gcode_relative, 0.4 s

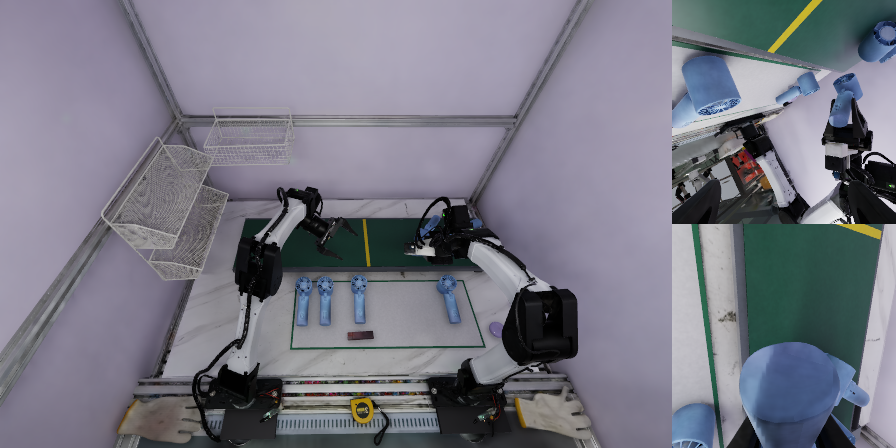R 383 -247 136, 44 19 -88, 89 3 46, 35. L 387 18 164, -29 -82 -49, 69 -54 49, 82. Camera -118 64 894, 63 -1 -78, -1 -100 1

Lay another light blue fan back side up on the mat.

T1 G91 G1 X-5.6 Y40.5 Z8.6 A13.9 B-5.7 C-2.7 S21.4
T2 G91 G1 X1.4 Y-4.0 Z-1.2 A-0.4 B0.7 C1.0 S81.7
